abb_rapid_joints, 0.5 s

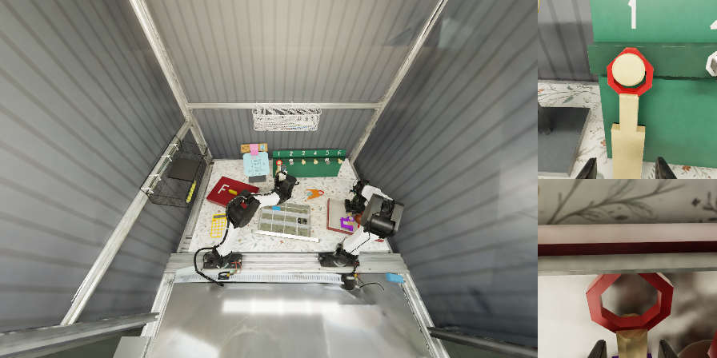R joints -27 97 60 -52 4 -12, 251 -440 32, -3 -6 -100, -25 -97 6, 32. L joints -48 125 83 21 -53 -15, 474 -21 144, 97 11 -22, 11 -99 -4, 39. Camera -147 49 897, 61 1 -79, -1 -100 -2
T_ROB_R: MoveAbsJ [-26.8,97.4,59.9,-52.2,3.8,-11.9], vmax, fine, tool0;
T_ROB_R: g_MoveTo 32.3;
T_ROB_L: MoveAbsJ [-47.8,124.9,83.1,20.5,-52.7,-15.0], vmax, fine, tool0;
T_ROB_L: g_MoveTo 38.6;

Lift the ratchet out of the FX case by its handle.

T_ROB_R: MoveAbsJ [-26.7,97.4,58.2,-51.1,3.8,-12.4], vmax, fine, tool0;
T_ROB_R: g_MoveTo 0.0;
T_ROB_L: g_MoveTo 38.8;
